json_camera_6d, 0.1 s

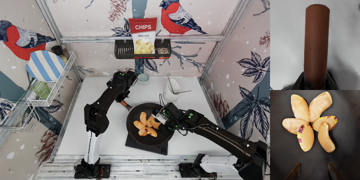R 158 219 751, -29 39 87, 66 -58 48, 44. L -108 61 866, -28 46 84, 59 -61 53, 31. Camera 884, -1 -64 -77
{"right": {"position": [0.158, 0.219, 0.751], "rotation": [-0.695, -0.713, 0.086, 0.656, -0.582, 0.481], "gripper": 0.044}, "left": {"position": [-0.108, 0.061, 0.866], "rotation": [-0.754, -0.649, 0.101, 0.594, -0.609, 0.526], "gripper": 0.031}}

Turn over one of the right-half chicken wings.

{"right": {"position": [0.158, 0.221, 0.758], "rotation": [-0.755, -0.649, 0.096, 0.611, -0.643, 0.462], "gripper": 0.038}, "left": {"position": [-0.108, 0.061, 0.866], "rotation": [-0.755, -0.648, 0.101, 0.593, -0.610, 0.526], "gripper": 0.025}}
